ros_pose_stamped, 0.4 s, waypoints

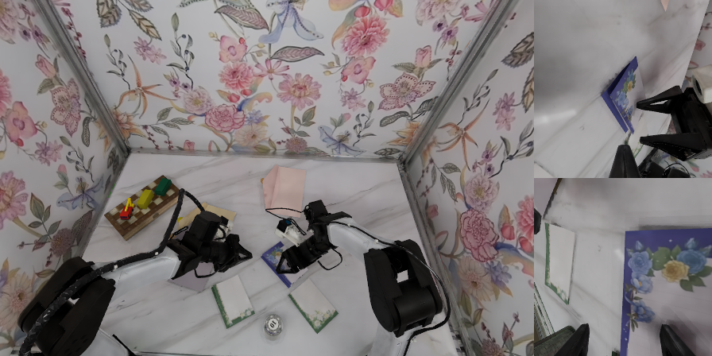R 276 -87 40, -19 61 -77, 57 -57 -59, 60. L 291 26 74, 22 -74 -63, 21 -60 77, 0. Camera -41 -37 861, 62 2 -78, 5 -100 1
right_pose: {position: {x: 0.2764, y: -0.0868, z: 0.0400}, orientation: {x: -0.886, y: -0.316, z: -0.012, w: 0.340}}
right_gripper: {position: 0.0602}
left_pose: {position: {x: 0.2907, y: 0.0257, z: 0.0743}, orientation: {x: 0.893, y: 0.142, z: 0.056, w: 0.424}}
left_gripper: {position: 0.0000}

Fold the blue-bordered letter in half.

right_pose: {position: {x: 0.2718, y: -0.0832, z: 0.0264}, orientation: {x: -0.883, y: -0.310, z: 0.000, w: 0.352}}
left_pose: {position: {x: 0.2936, y: 0.0241, z: 0.0774}, orientation: {x: 0.891, y: 0.139, z: 0.061, w: 0.428}}
